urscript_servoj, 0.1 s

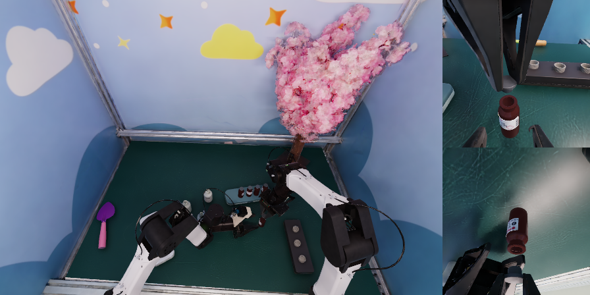R joints 16 106 80 -70 -18 63, 293 -175 95, -17 28 -95, -77 -63 -5, 17. L joints -46 134 56 67 35 6, 288 -137 50, 14 -98 -15, -99 -14 1, 45. Camera -56 -1 860, 68 0 -73, -1 -100 0
servoj([0.2847, 1.8419, 1.4017, -1.2186, -0.3119, 1.0999]) # right
rq_move(207) # right
servoj([-0.8013, 2.3382, 0.9832, 1.1716, 0.6110, 0.0986]) # left
rq_move(130) # left

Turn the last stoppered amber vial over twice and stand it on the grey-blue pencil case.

servoj([0.2839, 1.8525, 1.4048, -1.2165, -0.3139, 1.0967]) # right
rq_move(255) # right
servoj([-0.8067, 2.3554, 1.0036, 1.1656, 0.6072, 0.0980]) # left
rq_move(129) # left
